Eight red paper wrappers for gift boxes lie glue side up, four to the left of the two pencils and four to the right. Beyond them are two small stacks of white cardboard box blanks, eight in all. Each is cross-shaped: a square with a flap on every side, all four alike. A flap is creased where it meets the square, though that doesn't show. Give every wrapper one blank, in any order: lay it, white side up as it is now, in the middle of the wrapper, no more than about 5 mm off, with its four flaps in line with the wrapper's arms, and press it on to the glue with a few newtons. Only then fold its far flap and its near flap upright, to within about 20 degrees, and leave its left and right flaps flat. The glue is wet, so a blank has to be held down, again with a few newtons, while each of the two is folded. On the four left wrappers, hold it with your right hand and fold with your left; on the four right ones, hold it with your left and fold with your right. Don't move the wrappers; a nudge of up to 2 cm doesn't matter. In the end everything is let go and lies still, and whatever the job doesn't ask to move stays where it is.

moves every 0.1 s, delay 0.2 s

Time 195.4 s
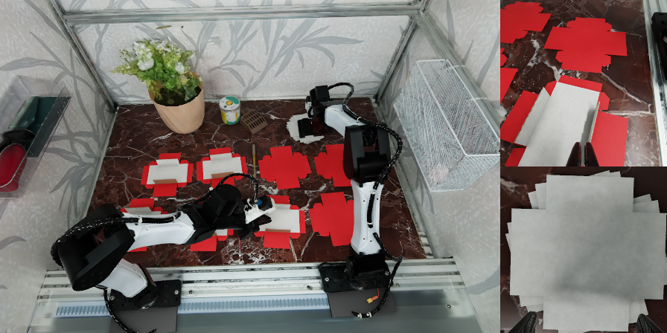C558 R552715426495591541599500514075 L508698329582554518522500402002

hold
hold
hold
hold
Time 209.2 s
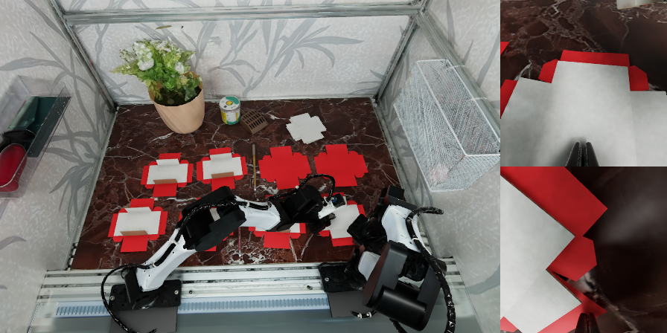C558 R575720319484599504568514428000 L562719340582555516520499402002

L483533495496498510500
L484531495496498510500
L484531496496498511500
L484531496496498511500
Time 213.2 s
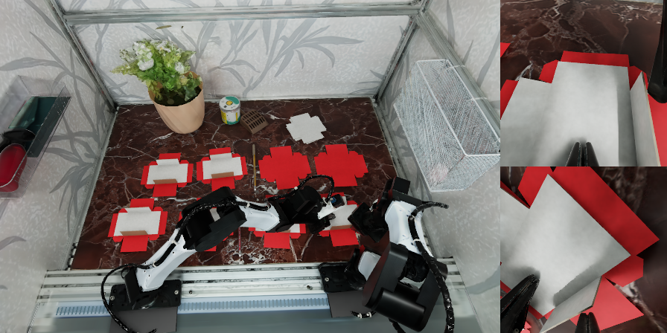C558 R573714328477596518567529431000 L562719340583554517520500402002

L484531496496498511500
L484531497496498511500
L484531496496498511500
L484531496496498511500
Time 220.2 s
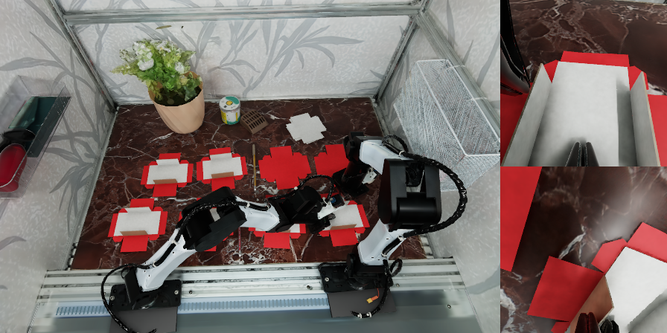C558 R570714353495599488547491412000 L562719340583553517520500402002

R493477544517486499500 L502407502507501483500
R490485552516478497514 L498399505507500482500
R489491558515473496511 L495398508507499481500
R488497567515467494524 L484419516506496484500
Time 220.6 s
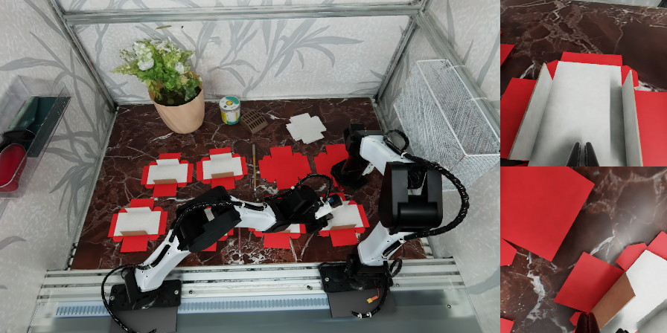C558 R568708361496600498555501416001 L559714339583553517520500402002

R488500572516463493515 L474441522505493487500
R486499578518459493524 L464459529504490490500
R485497582520457492516 L459465535504488490500
R484498584520456492524 L456461540505487489500
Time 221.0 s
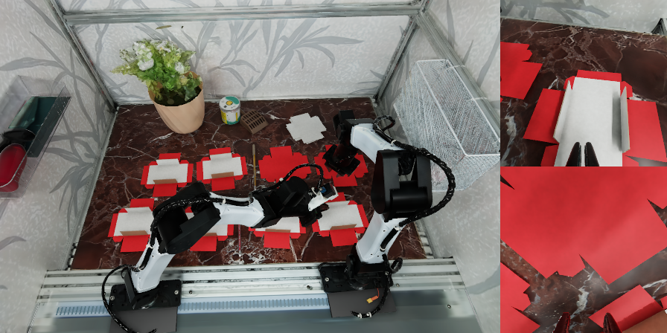C558 R565708377499600508578506438029 L551703342584550521525500403002

R483499583521455492516 L456456544507485487500
R483502580520456493524 L460453543509486486500
R483503577519457493516 L464453541510487486500
R482504571518461494513 L478453533510490487500
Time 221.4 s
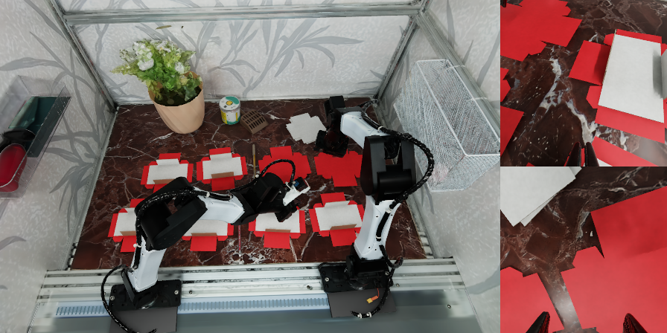C558 R561709399499597523597507476059 L531710350577556530538497408002

R482504566517464496505 L488451527511493487500
R483504554515470498500 L502448520511496486500
R484504546513475499500 L508448515511498486500
R487503532510483500500 L511448514511499487500
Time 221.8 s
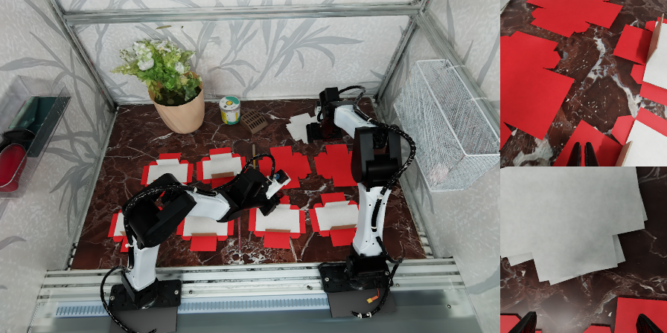C558 R558713417495594533599501512075 L520711357572557538548497412002

R489501524508489502500 L511449514511499487500
R491499518507493503500 L511449513511499487500
R492497517507495503500 L511449513511500487500
R492497517507497503500 L510453512510500488500
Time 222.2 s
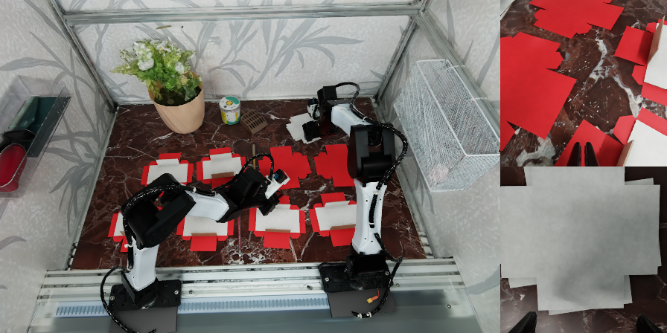C558 R556715423493593536596497527075 L519710357573556539549497413002

R492497516506497504500 L508466510508500491500
R493498515506498504500 L506481507505500495500
R494498513505498503500 L505492504502500498500
R495498509503499502500 L503497502
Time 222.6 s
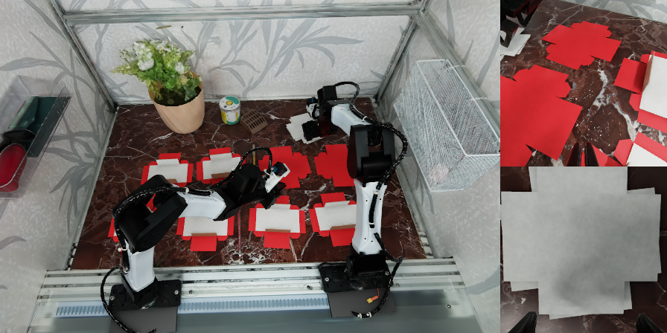C558 R555715424491592538596497529075 L521700360577546544549500413002

R497498506 L502500501
R499498503 L501503500
L500503499
R500501498 L500504499
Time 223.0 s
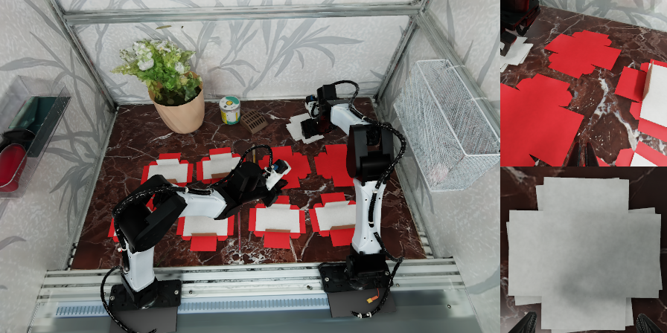C558 R554715427488591541595499530075 L522698361578544544549501413002

R501501498 L500504499
R501501498 L500504499
R501501498 L500504499
R501501498 L500504499
R501501498 L500504499
R501501498 L500504499
R501501498 L500504499
L500504499
L500504499
L499503499
L499503500
L499503500
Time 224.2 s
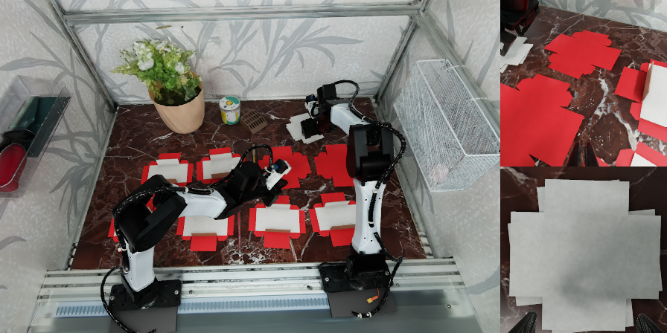C558 R554715427488591541595499530075 L522698361578544544549500413002

L500502500
L500502499
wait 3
R500503499500500500510
R500505499499500500510
R500510498498500500506
R500514498
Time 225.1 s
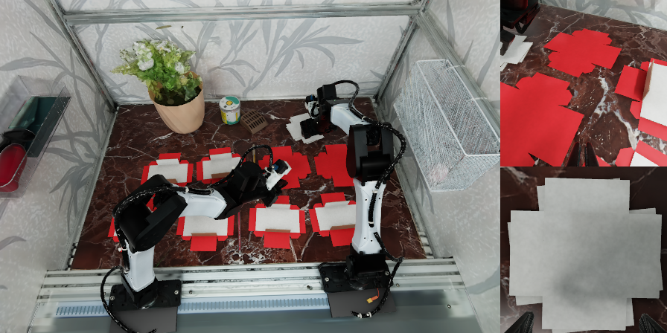C558 R554715427488591540595499530082 L522698361578544544549500413002

R500517497497500500500
R500519497496500500500
R500516498
R500512499
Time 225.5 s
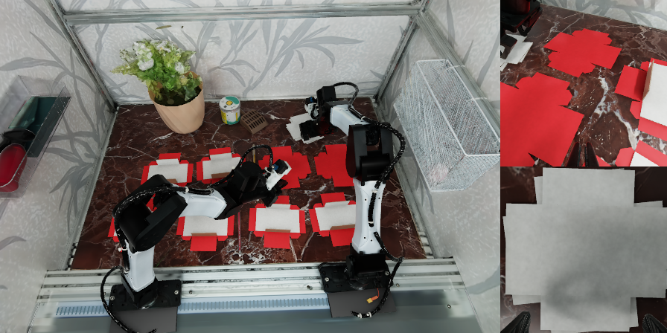C558 R554717426488592538595499530085 L522698361578544544549500413002

R500507500
R499507500
R499506500
R499506500
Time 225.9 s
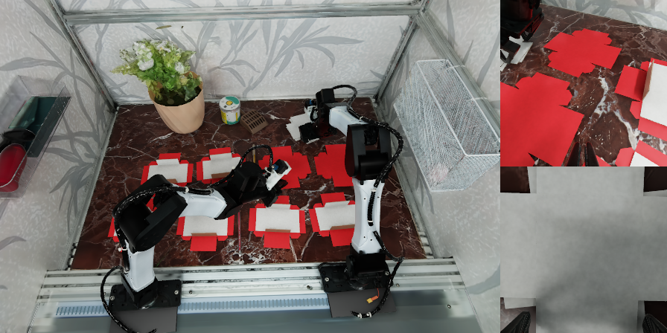C558 R554720426489592537595500530085 L522698361578545544549500413002

R500505501
R500505501
R499505501
R499505501
R499504500
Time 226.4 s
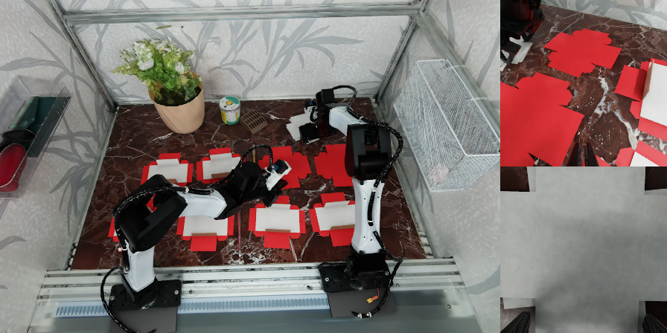C558 R554720426489592537595500530085 L522698361578545544549500413002

R500502500
hold
hold
R499501500499500500490
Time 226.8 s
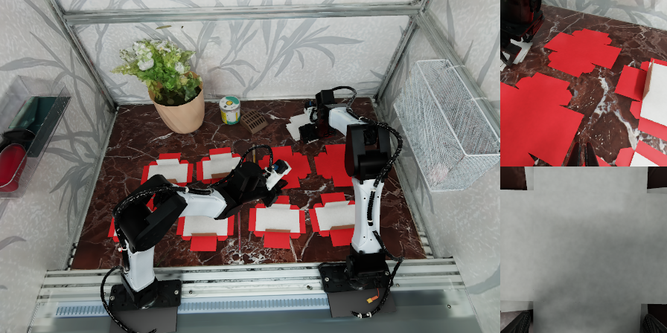C558 R554721426489592537595500530085 L522698361578545544549500413002

R499501500499500500490
R499501500499500500494
hold
hold
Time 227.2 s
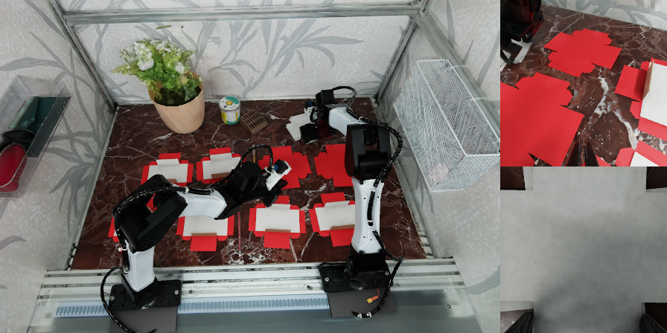C558 R554721426489592537595499530079 L522698361578545544549500413002

hold
R500501499499500500506
hold
R500495500
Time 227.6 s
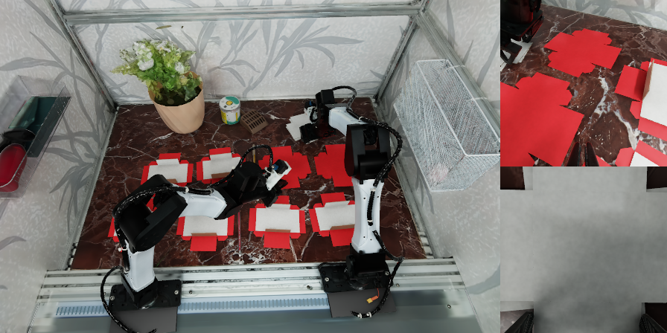C558 R554721426489592536595500530079 L522698361578545544549500413002

R500489499
R500476499
R500463500501500501500
R501452498
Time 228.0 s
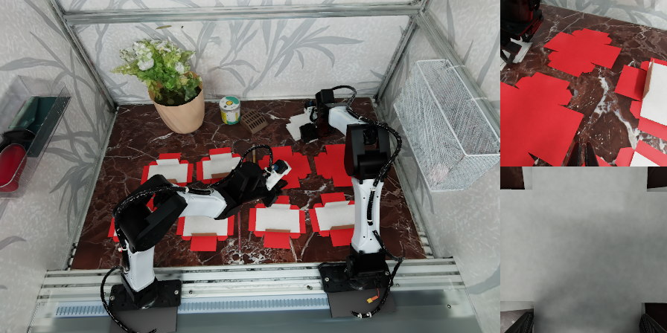C558 R554721426489593535595500530079 L522698361578545544549500413002

R503444495504501501500
R510446482504503500500
R515444472506505500500
R524454457506509500500
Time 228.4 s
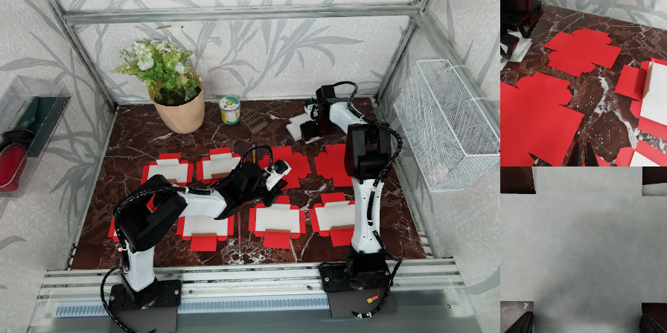C558 R554717424489594531595501530079 L522698361578545544549500413002

R532467449505511500500
R537477446505513499500
R538481448506514498500
R537481451507514498500
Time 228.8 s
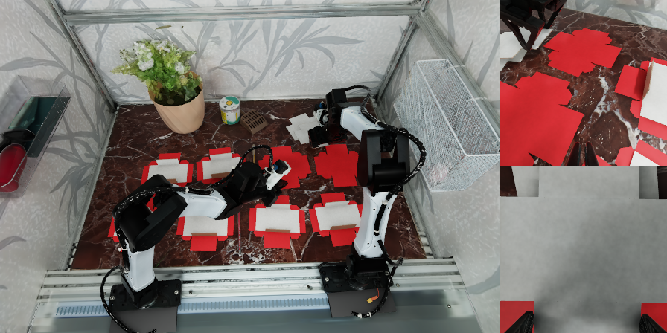C558 R561710407490595529597502524079 L522698361578545544549500413002

R535480455508513497500
R532484464509512497500
R528490470508510497500
R520496483508507497500
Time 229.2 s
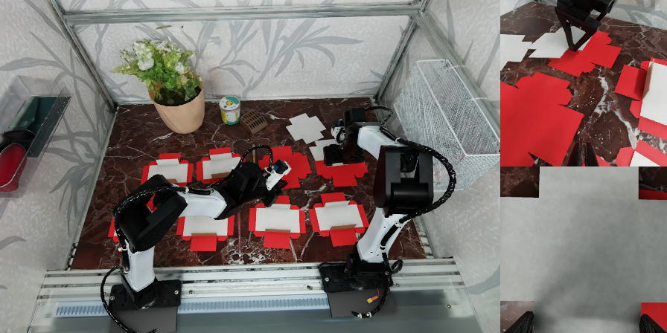C558 R571710387494596527599503511079 L522698361578545544549500413002

R514500493507505497500
R508499502508503497500
R507497507509502497500
R507493508508502497500
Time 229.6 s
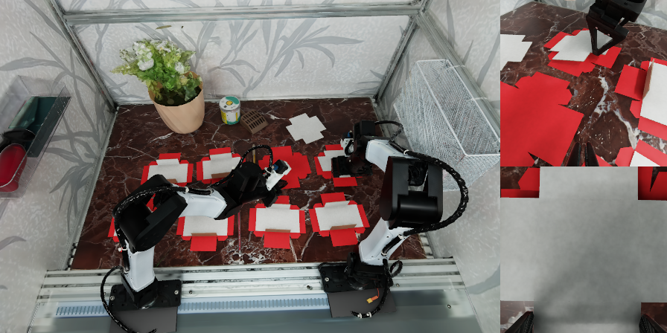C558 R576713378496596527600503506079 L522698361578545544549500413002

R507490508507502497500
R506489507507502497500
R506490505506502497500
R506490505506502497500
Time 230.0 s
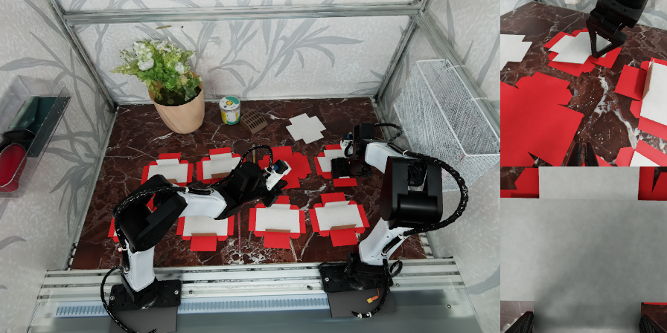C558 R576715379496596529600502506079 L522698361578545544549500413002

R506490504505502498500
R505490503505502498500
R504490503504502498500
R502493503503501499500
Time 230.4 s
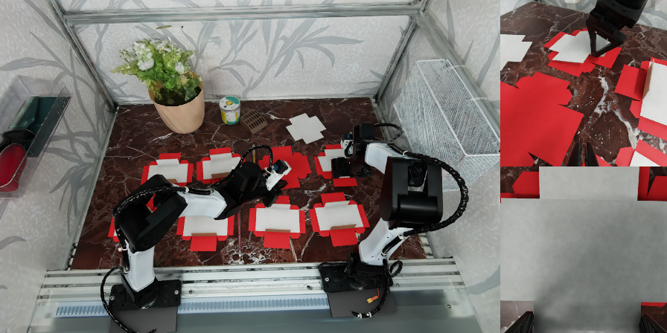C558 R577714379498595531600501505079 L522698361578545544549500413002

R501497501
hold
hold
hold
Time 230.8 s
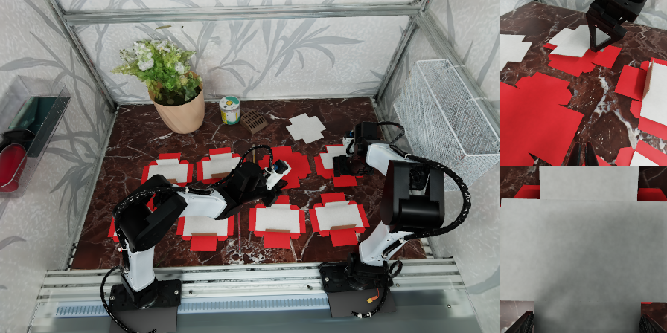C558 R577712380499594534600499504079 L522698361578545544549500413002

R501503500501501500500
R502505499502501499500
R501508499
R500509501
R500507504
R500508504
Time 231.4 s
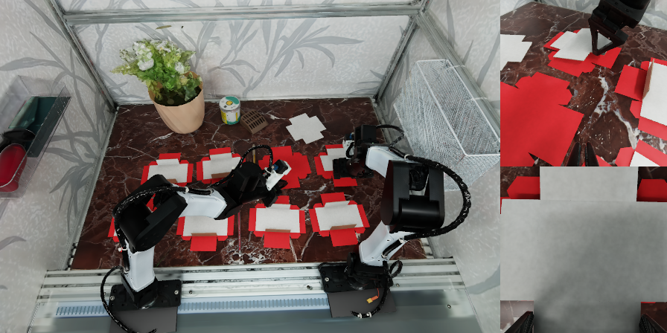C558 R578714379500594534600499503079 L522698361578545544549500413002

R499511497497500500500
R499514490492500500500
R499514491489500500500
R499514493487499500500
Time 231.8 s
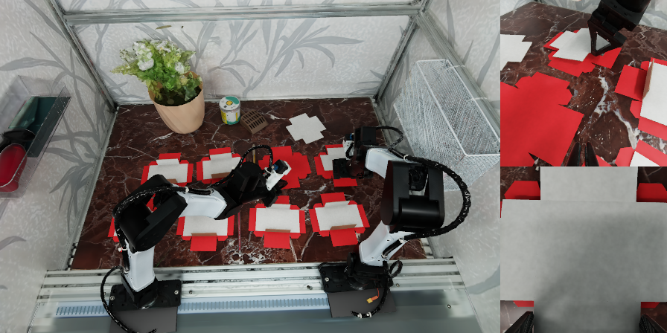C558 R578715380500593536600499502079 L522698361578545544549500413002

R499510500489499500500
R499507504491499500500
R499508504493499500500
R498509502494499500500
